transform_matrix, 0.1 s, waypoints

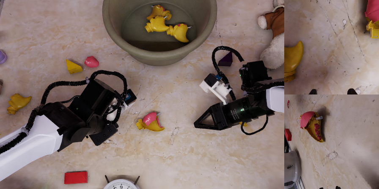R 244 -123 49, -13 81 -58, 33 -51 -79, 14. L 245 131 70, 34 -17 -93, -79 -59 -18, 35. Camera -7 -1 850, 39 4 -92, 2 -100 -4
right matrix: 0.934 0.330 -0.134 0.244 0.297 -0.511 0.807 -0.123 0.198 -0.793 -0.576 0.049; gripper: 0.014
left matrix: 0.517 -0.787 0.337 0.245 -0.790 -0.590 -0.165 0.131 0.329 -0.181 -0.927 0.070; gripper: 0.035

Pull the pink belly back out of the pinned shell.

right matrix: 0.930 0.343 -0.132 0.245 0.302 -0.510 0.806 -0.123 0.209 -0.789 -0.578 0.048
left matrix: 0.598 -0.780 0.184 0.240 -0.781 -0.618 -0.082 0.158 0.178 -0.095 -0.979 0.068
